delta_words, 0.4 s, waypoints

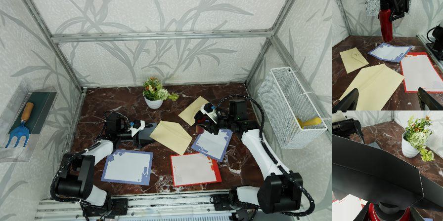R 160 751 441, -78 50 37, 43 -1 91, 43. L -78 809 404, 98 18 13, 13 0 -99, 82. Camera 968, 0 83 56, 100 1 0

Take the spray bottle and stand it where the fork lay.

R left 65 up 2 near 10 tipaway 1 ccw 20 tipleft 3 close 15 L right 4 down 1 away 1 cw 1 open 1
